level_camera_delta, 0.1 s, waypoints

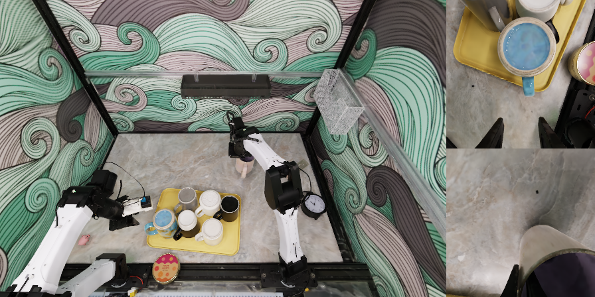R 70 773 614, -5 93 37, 100 6 -2, 8. L -316 732 291, 32 94 14, 27 5 -96, 39. Camera 898, 0 76 65, 100 0 0

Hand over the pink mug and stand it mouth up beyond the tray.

R511505486493498492492 L500506491491494500501
